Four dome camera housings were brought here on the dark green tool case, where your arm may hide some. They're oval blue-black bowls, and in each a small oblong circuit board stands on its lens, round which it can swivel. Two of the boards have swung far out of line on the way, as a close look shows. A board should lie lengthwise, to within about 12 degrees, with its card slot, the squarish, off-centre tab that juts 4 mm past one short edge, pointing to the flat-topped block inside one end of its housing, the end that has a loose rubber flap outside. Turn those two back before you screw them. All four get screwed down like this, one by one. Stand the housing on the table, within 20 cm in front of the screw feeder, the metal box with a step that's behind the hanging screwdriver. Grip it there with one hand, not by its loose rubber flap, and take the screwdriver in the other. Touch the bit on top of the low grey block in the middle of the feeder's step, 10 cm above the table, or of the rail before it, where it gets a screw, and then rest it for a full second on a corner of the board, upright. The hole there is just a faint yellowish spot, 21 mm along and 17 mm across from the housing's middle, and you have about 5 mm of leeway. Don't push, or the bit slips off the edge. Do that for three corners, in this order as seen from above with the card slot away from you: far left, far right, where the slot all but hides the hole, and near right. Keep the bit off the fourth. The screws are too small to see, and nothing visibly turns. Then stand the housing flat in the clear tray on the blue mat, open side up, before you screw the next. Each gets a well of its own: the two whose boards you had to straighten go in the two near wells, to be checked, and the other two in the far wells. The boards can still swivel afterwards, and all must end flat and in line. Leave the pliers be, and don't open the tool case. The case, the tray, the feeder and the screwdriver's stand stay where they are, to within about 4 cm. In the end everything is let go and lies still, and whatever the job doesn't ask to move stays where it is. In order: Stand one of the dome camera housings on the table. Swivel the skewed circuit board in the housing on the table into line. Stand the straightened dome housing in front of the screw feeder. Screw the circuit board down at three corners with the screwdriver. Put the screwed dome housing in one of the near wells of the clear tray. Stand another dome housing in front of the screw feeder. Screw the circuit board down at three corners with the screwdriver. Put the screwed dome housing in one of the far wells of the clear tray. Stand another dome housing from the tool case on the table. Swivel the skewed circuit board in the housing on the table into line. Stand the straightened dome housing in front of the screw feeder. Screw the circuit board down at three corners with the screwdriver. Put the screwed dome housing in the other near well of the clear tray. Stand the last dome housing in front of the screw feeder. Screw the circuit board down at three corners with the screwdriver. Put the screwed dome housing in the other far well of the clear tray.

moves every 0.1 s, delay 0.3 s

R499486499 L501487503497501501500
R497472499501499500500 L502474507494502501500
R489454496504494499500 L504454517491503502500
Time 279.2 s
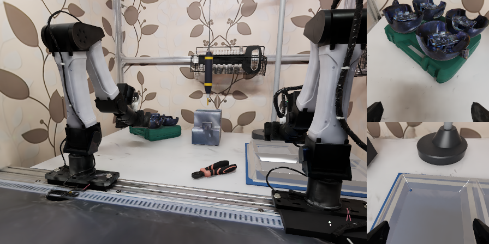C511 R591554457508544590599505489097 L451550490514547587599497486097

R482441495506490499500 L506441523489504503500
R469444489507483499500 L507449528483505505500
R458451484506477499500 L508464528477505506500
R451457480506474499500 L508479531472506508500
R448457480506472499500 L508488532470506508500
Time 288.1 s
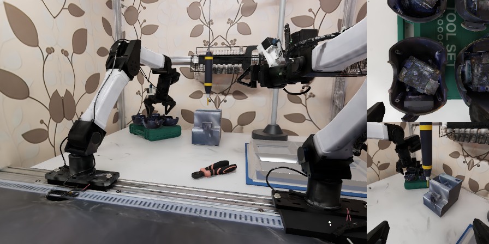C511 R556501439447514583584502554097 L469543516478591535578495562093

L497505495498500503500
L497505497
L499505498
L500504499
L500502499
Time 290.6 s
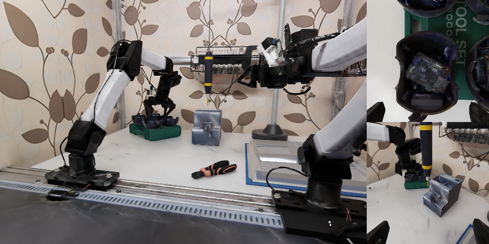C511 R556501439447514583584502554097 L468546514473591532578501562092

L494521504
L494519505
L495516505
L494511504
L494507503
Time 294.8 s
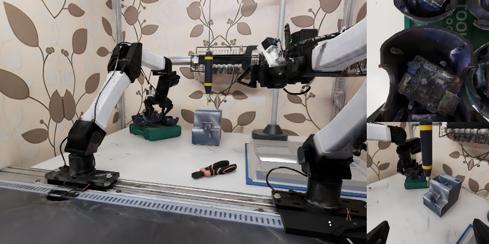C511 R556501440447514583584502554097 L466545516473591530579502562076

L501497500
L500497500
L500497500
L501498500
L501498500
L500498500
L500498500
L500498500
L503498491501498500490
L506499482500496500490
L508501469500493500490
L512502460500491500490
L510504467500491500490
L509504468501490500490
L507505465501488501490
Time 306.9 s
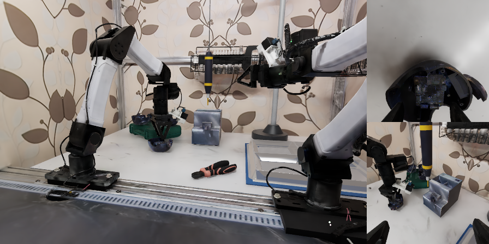C511 R556501440447514583584502554097 L477560474500600501539500408050

L494513495497499502500
L494513494497500502500
L494513494497500502500
L495514494497500502500
L495515494497500502500
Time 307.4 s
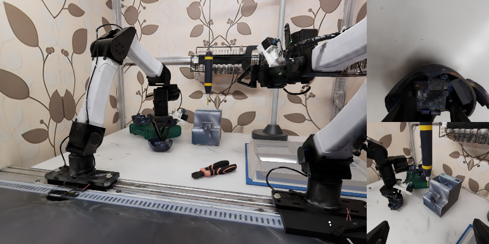C511 R556501440447514583584502554097 L477561474501600501539501408050

L495514494497500502500
L494512493497500503500
L494511494497500502500
L494510494497500502500
L494510493497500502500
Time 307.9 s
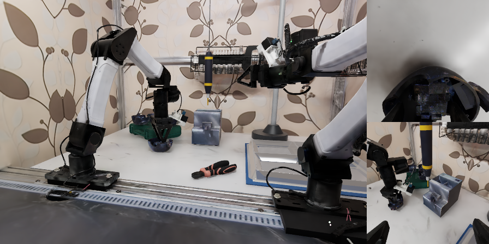C511 R556501440447514583584502554097 L477563474501600501539501408050

L494510493497500503500
L495508494497500502500
L497505497
L498502499
hold
hold
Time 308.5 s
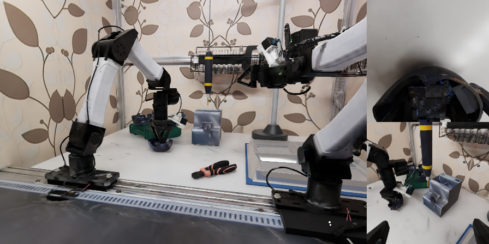C511 R556501440447514583584502554097 L476565473499600499539499408050

hold
L500500499500500501481
L500500499500500501481
L500500499500499500489
L500500500500500500492
L500500499500500500492
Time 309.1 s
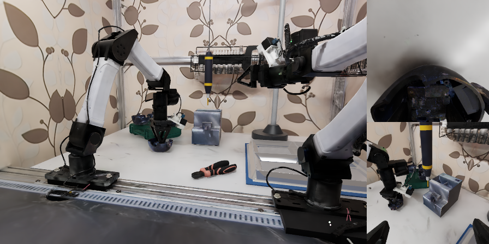C511 R556501440447514583584502554097 L476565473499600499539499408040

L500500499500500500492
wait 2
L500499500
L500497500
L500496500
L500495500
L500495500
L500495501
L500495501
L500495501
L500495501
L500495501
L500495501
L500495501
L501495501
L501496502
L502496503
L502496504
L502496503
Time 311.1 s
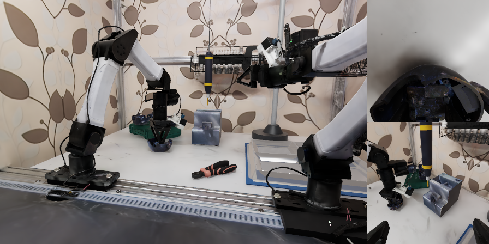C511 R556501440447514583584502554097 L476565472498600498539498408039

L502497503
L501498502
L501498502
L501498502
hold
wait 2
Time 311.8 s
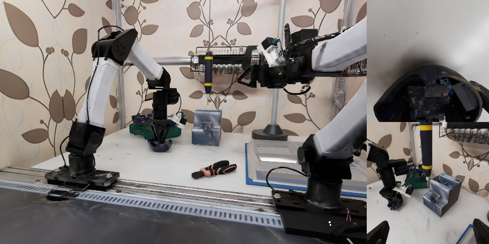C511 R556501440447514583584502554097 L476564473499600498539499408039

hold
L500500500500507500490
L500500500500515500490
L500501500500529501490
L500501500500540501490
L500501500500548501490
L499501499500552501490
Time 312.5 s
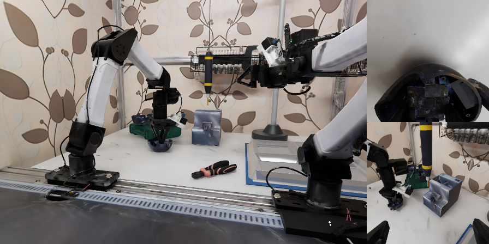C511 R556501440447514583584502554097 L476564473499600499532499405039

L499501499500555501490
L500501499500556501490
L500501499500549501490
L500501500500541500490
L500501500500527500490
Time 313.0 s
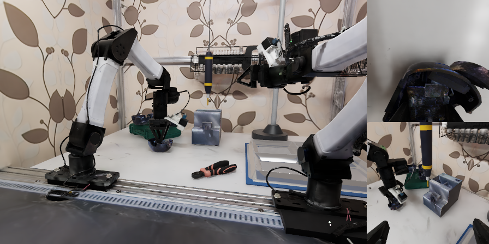C511 R556501440447514583584502554097 L476564473499600499477499403039

L500502500500517500490
L500501500500509500490
L500501500500505500490
L500502499
hold
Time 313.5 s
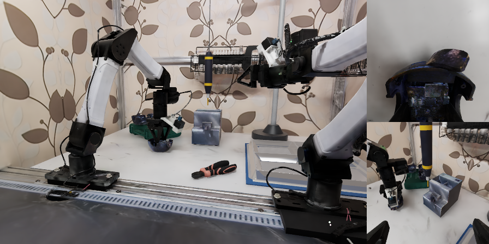C511 R556501440447514583584502554097 L476564473499600499441499419039

hold
hold
L499502498
L499501498
L499502498
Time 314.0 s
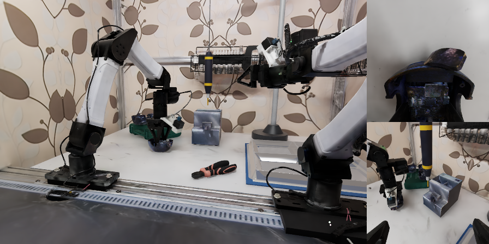C511 R556501440447514583584502554097 L477564473500600500439499421039

L499501498
L499501498
L499501498
L499501498
L499501499
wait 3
L500502500
L500503499
L500504499
L500505500
L500504500
L500503500
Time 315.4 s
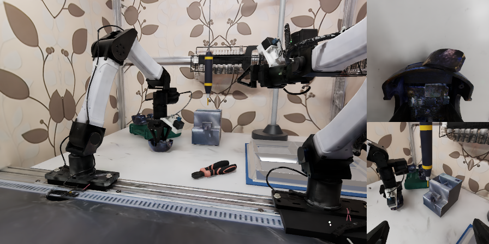C511 R556501440447514583584502554097 L476564473500600500439499421039

L500503500500500501514
L500502500500500501510
L500502500500500501507
L500502500
L500502500
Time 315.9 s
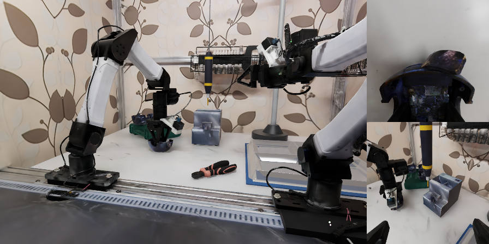C511 R556501440447514583584502554097 L476565473500600500439500421045

L500502500
L500502500
L500498500
L500495500
L500485500
L500475500
L501473501
L500475500
L498479501499499497540
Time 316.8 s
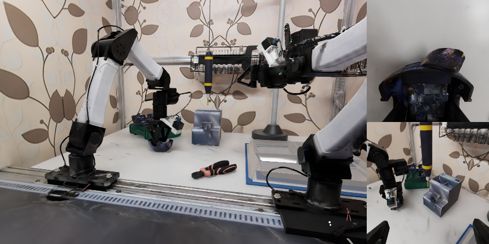C511 R556501440447514583584502554097 L476564473499600500439499421049

L497481504498500495540
L494484509496500491530
L492487512494501488509
L494491508494502489505
L496497503493503489500
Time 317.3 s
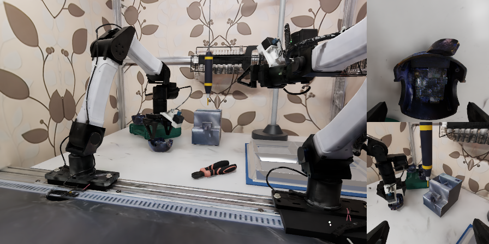C511 R556501440447514583584502554097 L476558475500600499439499421090

L499502499492504490500
L499504499491504491500
L498505500491503492500
L500504500493503493500
L500504497492502493500
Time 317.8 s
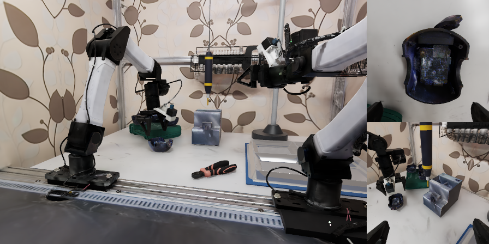C511 R556501440447514583584502554097 L471556479511599495440503420097

L499504496492502494500
L498504496491502494500
L500503496493502496500
L502502496494502496500
L504500496496501497500
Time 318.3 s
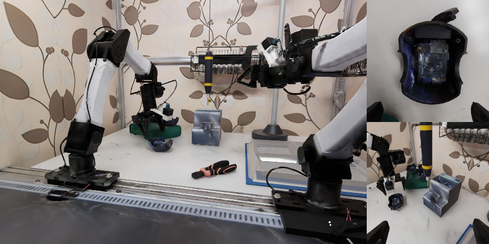C511 R555501440447514583584502554097 L469557480516598489439501420097

L504500496496501497500
L503501497496501497500
L503501497496501497500
L502501497497501498500
L501501498
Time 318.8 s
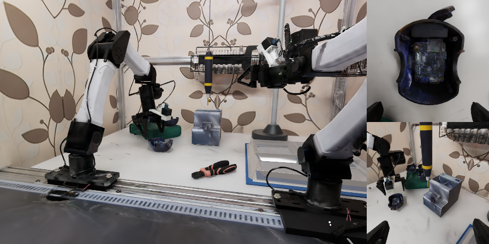C511 R555501440447514583584502554097 L469558479518598487439500421097

hold
hold
hold
hold
hold
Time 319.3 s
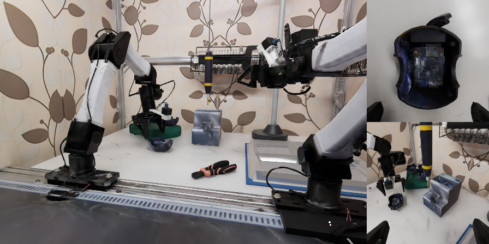C511 R555501440447514583584502554097 L470558479520597484438499422097

L500503500
L501506499
L501508499
L501511498
L502515497
L502517496
L504519497
L505521497
L505520498
L505518498
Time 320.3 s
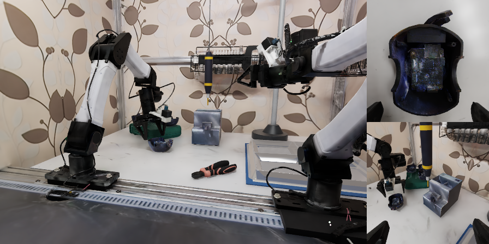C511 R555501440447514583584502554097 L470561478520597483438499422097

L505512499
L505508498
L504506498
L504506497
L503506496
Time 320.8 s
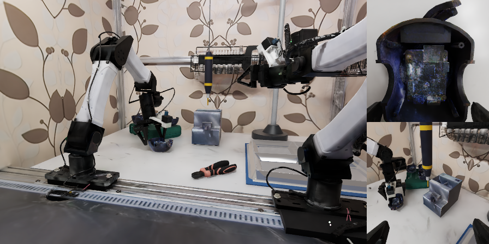C511 R555501440447514583584502554097 L470566478520597483438499421097

L503506496
L503504496500500500466
L501502499500500500466
L500500500500500500481
L500500500500500500487
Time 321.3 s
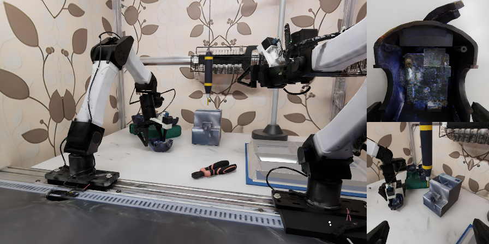C511 R555501440447514583584502554097 L470567477520597483438499421089

L500500500500500500487
L500500500500500500487
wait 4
L500495500
L500490500
L500482500
L500475500
L500471501
L500469501
L500474500
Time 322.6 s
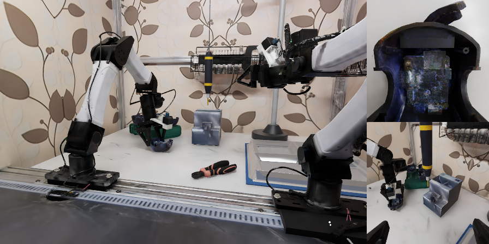C511 R555501440447514583584502554097 L471567477520597483438498421076

L500478499
L500480500
L500481501
L501481502503500499490
L501481502503500499490
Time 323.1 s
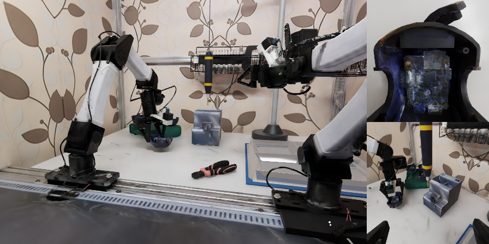C511 R555501440447514583584502554097 L471563477519596481438497421076

L501483502503500499490
L501489501
L500496500
hold
L500502499
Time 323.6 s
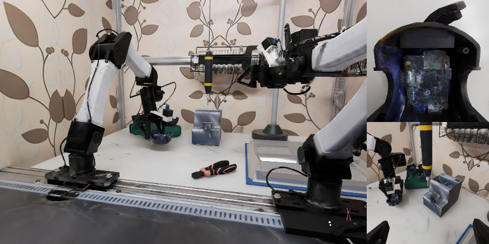C511 R555501440447514583584502554097 L471559478520597483438499421076

L500502500
L500502501
L500502501
L500502501
L500502501
L500502501
L500502501
L500502500
L500502501
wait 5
L504502498500495500490
L509502496500490500490
L515503493500483500490
L520502489500478500490
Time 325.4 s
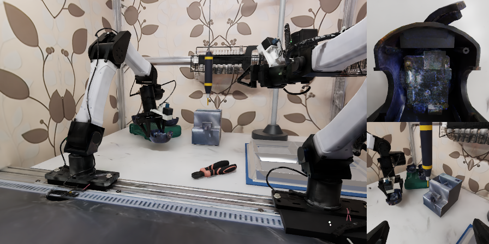C511 R555501440447514583584502554097 L471558477520597484438499421076

L522498489501474499490
L524493491502471499490
L524491494503470498490
L524492495503469498490
L523494494503469498490
